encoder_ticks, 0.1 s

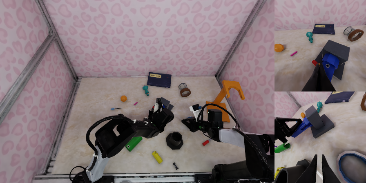R joints -1 83 24 14 -41 -3, 311 -201 67, 54 65 -54, 48 -76 -43, 12. L joints -55 118 67 16 -44 -24, 389 -38 89, 90 -7 -43, -9 -100 -2, 4. Camera -108 85 871, 63 -1 -78, -1 -100 0
2031,2990,2322,2207,1580,2017,12,1427,3392,2811,2229,1551,1769,4

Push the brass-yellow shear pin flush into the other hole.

2031,2990,2322,2207,1580,2017,12,1422,3383,2830,2232,1576,1774,0
